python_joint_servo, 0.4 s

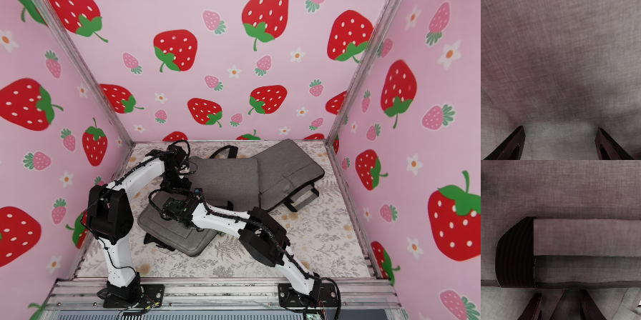R joints 65 125 102 -54 22 61, 263 92 63, 42 3 -90, 0 -100 -3, 36. L joints -17 116 96 -69 0 -2, 373 195 81, 1 -1 -100, -25 -97 1, 70. Camera -92 -88 879, 63 1 -78, 0 -100 -2
right.servo_j([1.130, 2.184, 1.779, -0.940, 0.385, 1.072])
right.gripper.move(0.036)
left.servo_j([-0.292, 2.026, 1.679, -1.213, 0.003, -0.037])
left.gripper.move(0.070)

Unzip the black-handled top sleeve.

right.servo_j([1.119, 2.188, 1.769, -0.941, 0.402, 1.065])
left.servo_j([-0.288, 2.040, 1.668, -1.136, -0.002, -0.010])
